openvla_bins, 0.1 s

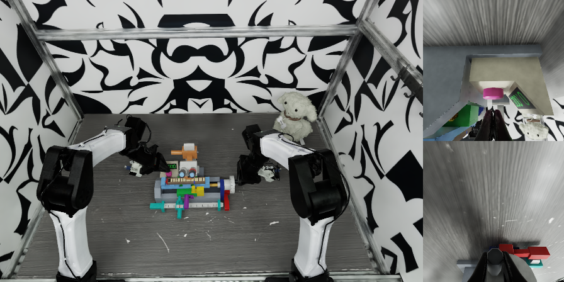R 108 146 928, -28 62 73, 3 77 -64, 15. L -168 105 939, 63 49 60, 0 -77 64, 0. Camera 861, 0 -64 -77

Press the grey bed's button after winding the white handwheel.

128 130 128 128 128 128 31 128 128 128 128 128 128 0
